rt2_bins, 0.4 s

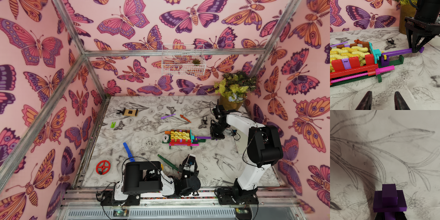R 322 -236 53, 0 11 -99, -100 3 0, 12. L 177 -77 90, 93 -34 -17, -34 -94 0, 32. Camera -120 61 885, 63 1 -78, -1 -100 -2

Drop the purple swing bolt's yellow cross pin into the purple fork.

0 128 128 123 128 128 128 255 128 128 128 128 128 128 172
